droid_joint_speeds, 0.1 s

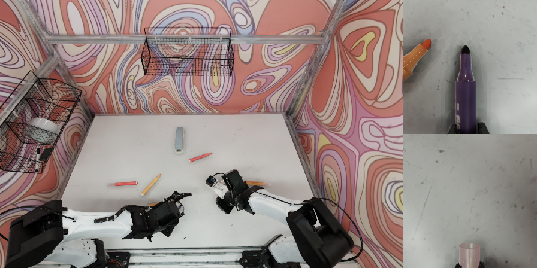R joints 31 79 29 -12 -9 -19, 227 -134 15, 31 38 -87, 79 -62 1, 14. L joints -66 81 31 -15 -16 -29, 153 64 14, 40 -26 -88, -55 -83 0, 15. Camera -120 -54 878, 63 -1 -77, -1 -100 0

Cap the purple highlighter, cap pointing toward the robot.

[0.01, -0.32, 0.36, -0.69, 0.00, -0.20, 1.00, 0.29, -0.35, 0.42, -0.76, 0.30, 0.49, 1.00]
